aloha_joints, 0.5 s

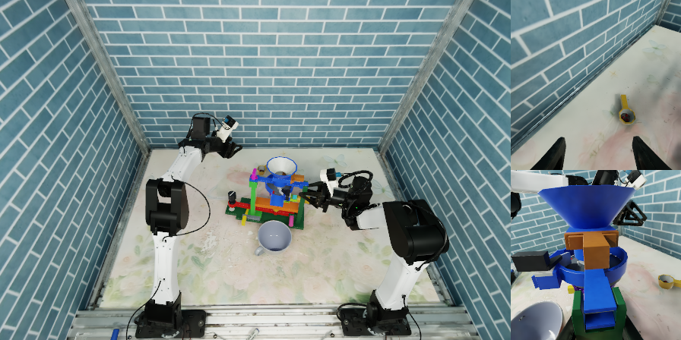R joints 5 108 42 62 -69 6, 377 -116 177, 28 96 -2, 95 -28 -17, 33. L joints -7 134 118 -23 35 24, 604 132 186, 57 -65 -51, -75 -66 1, 63. Camera -126 62 903, 64 -1 -77, -1 -100 1
[-0.125, 2.331, 2.066, -0.400, 0.609, 0.415, 0.66, 0.083, 1.882, 0.740, 1.076, -1.203, 0.104, 0.35]

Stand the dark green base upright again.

[-0.125, 2.331, 2.066, -0.400, 0.609, 0.415, 0.66, 0.089, 1.861, 0.672, 1.163, -1.154, 0.106, 0.17]
